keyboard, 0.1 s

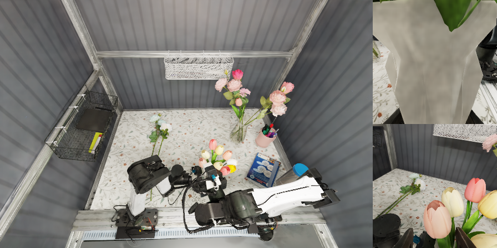R 72 587 245, -29 17 94, 95 -10 31, 47. L 114 798 285, 99 12 9, 9 1 -100, 61. Camera 891, 0 78 63, 100 0 0

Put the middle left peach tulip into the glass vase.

R> d2 f3 w6 e1 L> x16
